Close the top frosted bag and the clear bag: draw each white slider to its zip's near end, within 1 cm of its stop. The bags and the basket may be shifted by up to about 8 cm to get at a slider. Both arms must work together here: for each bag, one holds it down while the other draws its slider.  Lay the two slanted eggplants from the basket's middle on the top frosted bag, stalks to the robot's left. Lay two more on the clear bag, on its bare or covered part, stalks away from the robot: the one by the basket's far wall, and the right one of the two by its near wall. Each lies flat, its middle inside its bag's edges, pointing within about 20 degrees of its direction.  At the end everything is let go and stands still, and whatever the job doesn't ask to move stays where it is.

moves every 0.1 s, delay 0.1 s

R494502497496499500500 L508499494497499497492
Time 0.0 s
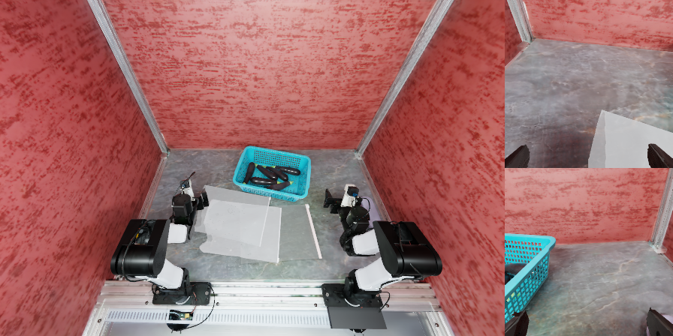C551 R593689372503512599600502496092 L433698375491534594599493512091

R488505495492499500500 L516498488493498495492
R484506492489499500495 L526495480489496492481
R484509491487500499495 L530493475487494490485
R490513493487501499500 L522498477486492491492
R491515494486501499500 L520503474483490490484
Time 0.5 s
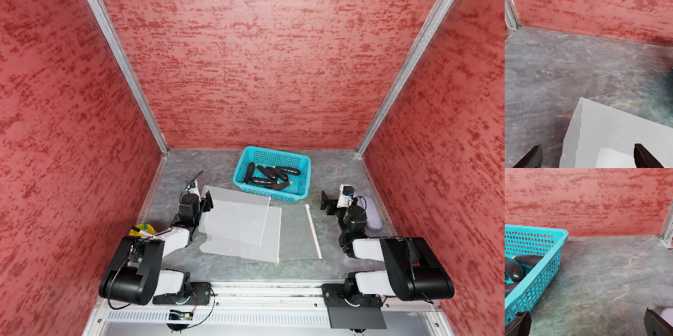C551 R587689369499519598600502500088 L444694370496541591598487511070

R491513495486502499500 L520507471481489490485
R491508496489501500500 L518505473483489491492
R490506496489502500500 L520502473483489491485
R490507495488502500500 L521502473482488491485
R490505495489502500500 L519501475484489492491
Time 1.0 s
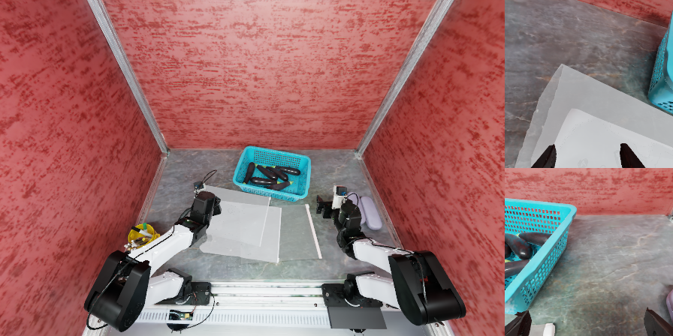C551 R582693366498534594600500502088 L456694361497559581595478520044

R491504495489502500494 L522501476484489491484
R490506494488502500494 L523504476483488491485
R491505494489502500500 L521505479484489493492
R490505494490502500500 L525505481484490492485
R490505494489502500500 L526506482483489492485
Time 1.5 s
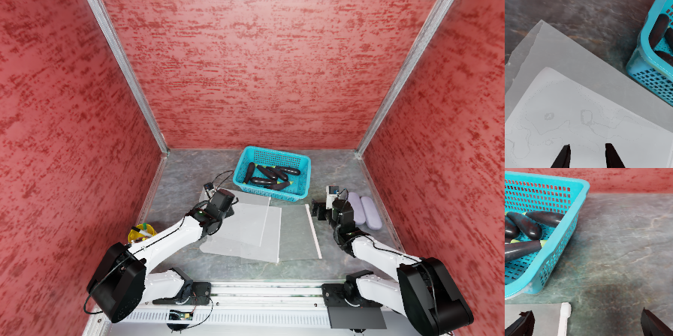C551 R576696364497547588600500504082 L469692354501573568591470531022

R490503496491502500500 L526504485485490492492
R490503497491502500495 L531505485484491491489
R490506497490502500495 L533506485483491490489
R491507498490502500500 L531506487484492491500
R492510500489502500500 L533507488484493491500
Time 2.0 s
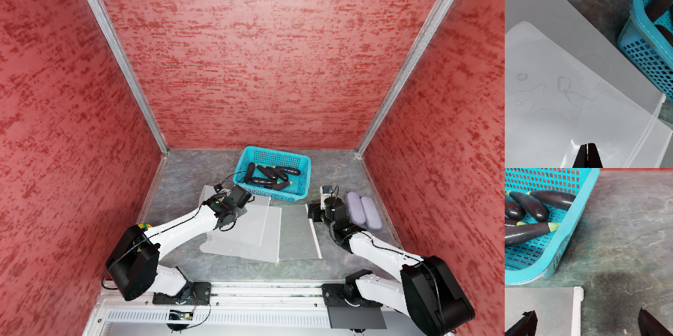C551 R571699361496558581600500506078 L483693351504584555584467543000

R492512501489502500500 L535507488483492490500
R493510502490501500500 L532506489484493491500
R493510503491501500500 L535507489483493491500
R494510505491500500500 L537507488482493490500
R493510506491500501500 L534506489484494492500
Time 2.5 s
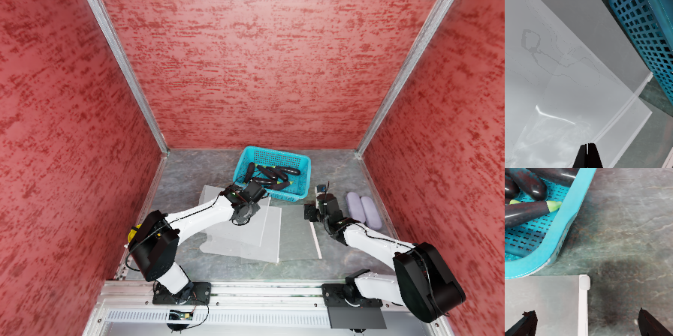C551 R568704361497568573600499505078 L498695349512591540576465555000

R493511507494500501500 L536507487483494491500
R494511509497500501500 L537507486482494491500
R496509509 L534507488483494492500
R496502510 L536509488483494491500
R495494510504500503500 L536511487482494491500
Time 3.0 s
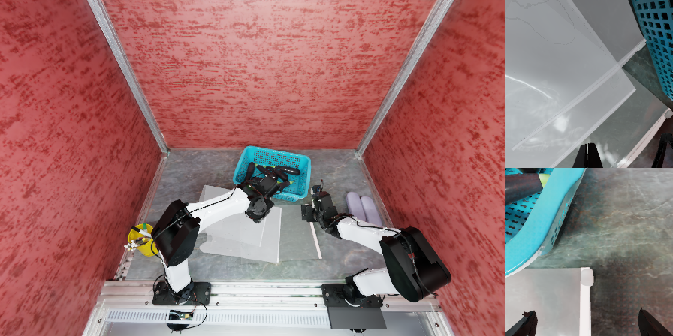C551 R567711362498575566600498506078 L513697348523594525568466565000

R495492509504500503500 L533510488483495492500
R496493508503500502500 L534513488485496493500
R497494507502501502500 L532514489486496494500
R497495506 L530514490488496495500
R497495506 L527512492490497496500
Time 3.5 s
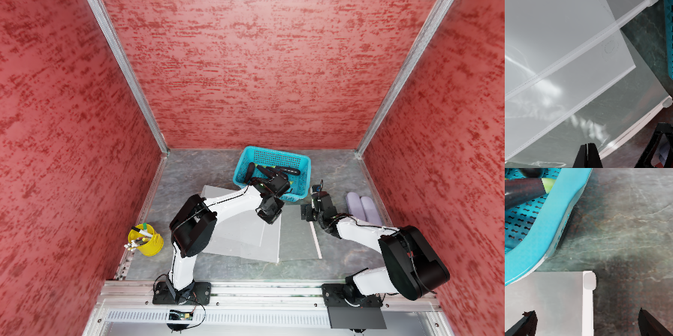C551 R567711363497574567600499506078 L526701347531594512561470573000

R498496505 L522510494493497498500
R499497503 L518508495496498499500
R499499502 L515508496
L512508497
L510508498
